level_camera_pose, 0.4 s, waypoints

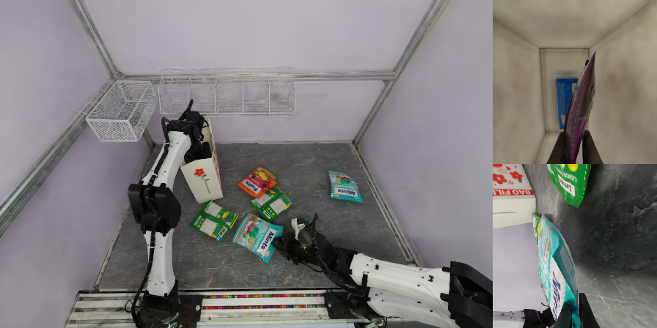R 97 724 230, -70 58 42, 50 82 -29, 8. L -185 627 533, 3 95 30, 96 -11 25, 15. Camera 792, 0 77 64, 100 0 0
R524681307430558542550582471008 L454657383503595530596489525015

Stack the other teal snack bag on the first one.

R524677308428554544546584471000 L454664380505598519597491524014
